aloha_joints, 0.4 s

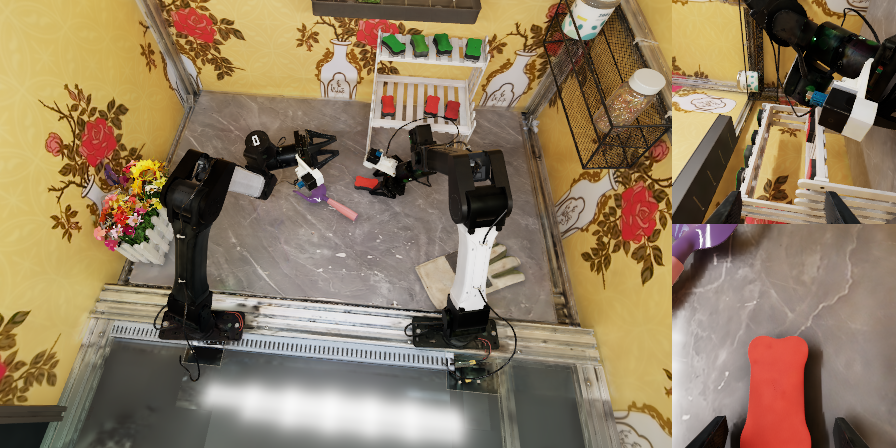R joints 9 124 79 -25 -43 -63, 425 -124 21, 14 70 -70, 98 -18 1, 59. L joints -21 126 64 74 58 76, 424 0 183, 20 -97 10, -5 -12 -99, 49. Camera -171 -36 897, 46 2 -89, 3 -100 -1
[-0.363, 2.195, 1.119, 1.286, 1.005, 1.321, 0.53, 0.156, 2.164, 1.371, -0.433, -0.743, -1.094, 0.64]

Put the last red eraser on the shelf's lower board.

[-0.363, 2.195, 1.119, 1.286, 1.005, 1.321, 0.54, 0.163, 2.162, 1.358, -0.418, -0.722, -1.076, 0.63]
